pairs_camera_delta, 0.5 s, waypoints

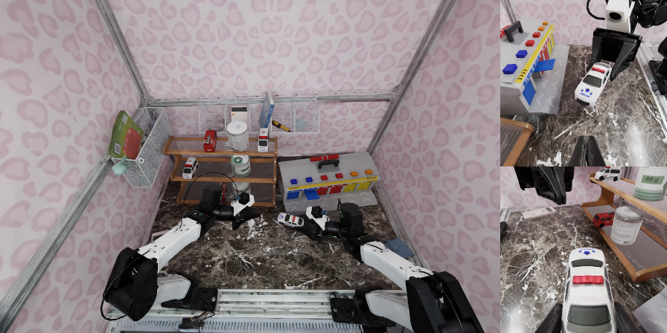R 189 216 792, -89 -4 46, 35 -72 60, 39. L 25 180 777, 96 11 26, 10 73 -68, 0. Camera 898, -5 -67 -74

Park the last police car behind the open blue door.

R: position x=+42 y=+5 z=+39 rotation rx=+1.2 ry=+18.3 rz=+21.9 grip=-39 | L: position x=-5 y=-36 z=+26 rotation rx=-4.7 ry=-21.1 rz=-14.3
